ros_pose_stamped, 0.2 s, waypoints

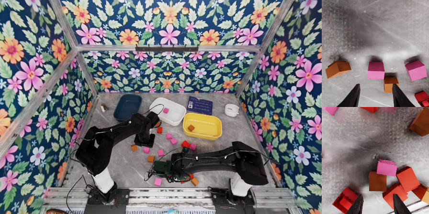R 112 -49 60, 34 -16 -93, -41 -91 0, 45. L 247 134 73, 2 -1 -100, -17 -99 1, 52. Camera -152 50 875, 65 0 -76, 0 -100 0
right_pose: {position: {x: 0.1122, y: -0.0486, z: 0.0602}, orientation: {x: 0.960, y: -0.207, z: 0.184, w: 0.042}}
right_gripper: {position: 0.0450}
left_pose: {position: {x: 0.2471, y: 0.1340, z: 0.0726}, orientation: {x: 0.996, y: -0.083, z: 0.008, w: 0.003}}
left_gripper: {position: 0.0517}

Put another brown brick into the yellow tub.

right_pose: {position: {x: 0.1149, y: -0.0513, z: 0.0629}, orientation: {x: 0.957, y: -0.206, z: 0.197, w: 0.043}}
right_gripper: {position: 0.0445}
left_pose: {position: {x: 0.2362, y: 0.1396, z: 0.0691}, orientation: {x: 0.997, y: -0.079, z: 0.003, w: -0.002}}
left_gripper: {position: 0.0515}
